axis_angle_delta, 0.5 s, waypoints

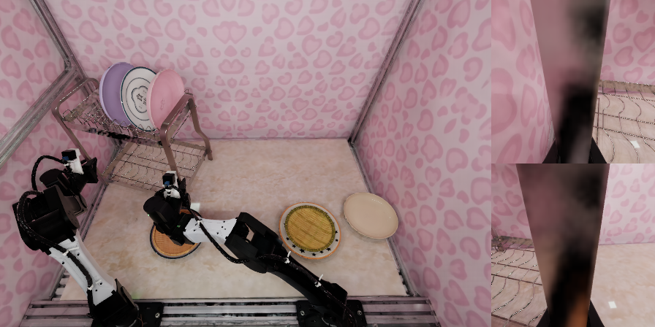R 396 182 150, 99 -6 -9, -6 -100 -1, 21. L 503 545 146, 99 -5 -9, -5 -100 -1, 21. Camera -130 -52 873, 64 0 -77, -1 -100 -1

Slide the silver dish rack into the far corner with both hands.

right position: 0.5 -2.8 0.5; rotation: 0.86 0.09 -0.50 0.3; gripper: 0.0
left position: -0.8 -2.3 1.9; rotation: 0.73 -0.53 0.42 1.2; gripper: 0.0
